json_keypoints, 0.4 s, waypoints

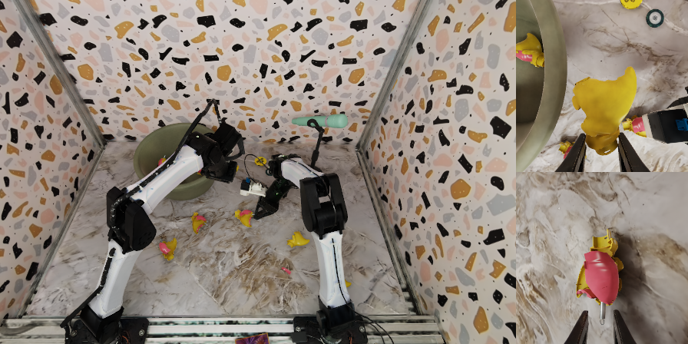R 362 -108 31, -27 53 -81, 90 -17 -41, 23. L 428 9 163, 38 -10 -92, -28 -96 0, 29. Camera -161 -72 876, 65 -4 -76, -2 -100 3
{"right": {"points": [394.5, -170.8, 127.8, 342.7, -104.2, 39.8, 381.1, -111.3, 22.2]}, "left": {"points": [382.7, 21.4, 273.0, 421.3, -14.5, 162.5, 434.7, 32.4, 162.7]}}

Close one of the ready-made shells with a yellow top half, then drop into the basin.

{"right": {"points": [394.3, -171.5, 128.7, 354.1, -105.7, 36.1, 372.1, -109.1, 28.1]}, "left": {"points": [382.6, 21.5, 272.9, 425.4, -0.7, 162.6, 430.7, 18.5, 162.6]}}
